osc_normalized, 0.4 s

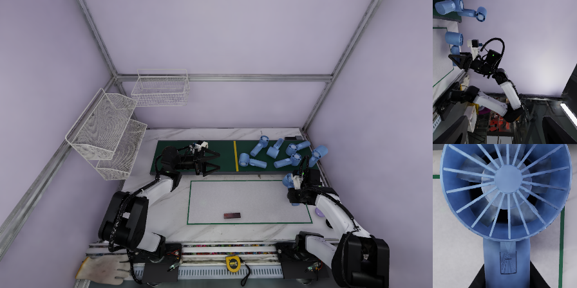R 229 -321 59, 36 3 -93, 0 -100 -3, 34. L 282 52 288, 0 -100 4, 8 4 100, 74. Camera -118 64 894, 63 -1 -78, -1 -100 1

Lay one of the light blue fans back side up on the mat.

[0.007, -0.006, -0.106, -0.010, -0.002, 0.001, 0.54, 0.001, 0.000, -0.002, 0.000, 0.000, 0.000, -0.61]
